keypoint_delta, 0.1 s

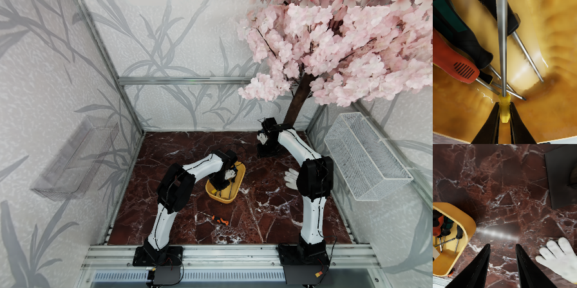R 246 779 561, -13 98 15, 97 10 20, 39. L 4 854 415, -5 100 -5, 60 -1 -80, 16. Camera 900, 0 77 64, 100 0 0

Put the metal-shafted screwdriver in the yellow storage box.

R500500500496500499504500501 L504508498494500515514500488
